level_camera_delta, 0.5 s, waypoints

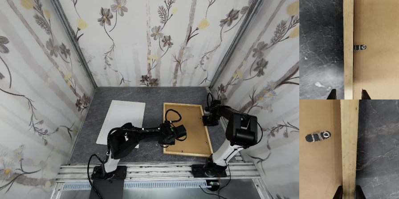R 448 852 456, 0 100 9, 100 0 -8, 13. L 117 821 319, 3 97 25, 100 -1 -8, 30. Camera 880, 1 77 64, 100 -1 0

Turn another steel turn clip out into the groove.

R500500500500500500487 L498528498500499501499
